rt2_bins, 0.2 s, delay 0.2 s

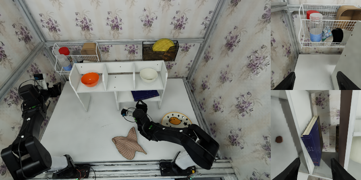R 338 -93 179, 97 6 -23, 24 -13 96, 54. L 415 427 304, 98 -1 -20, 0 -100 3, 71. Camera -144 -63 876, 66 -1 -75, -2 -100 -1

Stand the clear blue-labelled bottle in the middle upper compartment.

0 129 130 123 123 120 132 98 147 129 126 128 126 128 27
